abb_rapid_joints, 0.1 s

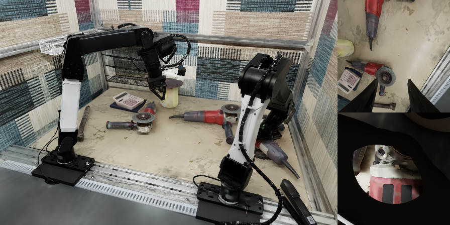R joints -25 100 56 -34 -22 -58, 322 -390 30, 31 26 -92, 57 -82 -4, 94. L joints -49 105 109 -78 -2 20, 264 7 228, 21 -19 -96, -92 -36 -13, 59. Camera -531 -268 600, 84 26 -48, 29 -96 -1
T_ROB_R: MoveAbsJ [-25.3,99.7,55.7,-34.4,-22.1,-58.2], vmax, fine, tool0;
T_ROB_R: g_MoveTo 94.1;
T_ROB_L: MoveAbsJ [-49.5,104.8,109.4,-78.1,-2.4,20.2], vmax, fine, tool0;
T_ROB_L: g_MoveTo 59.4;

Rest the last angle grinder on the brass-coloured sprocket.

T_ROB_R: MoveAbsJ [-25.6,98.6,53.9,-38.5,-17.7,-57.9], vmax, fine, tool0;
T_ROB_L: g_MoveTo 60.3;
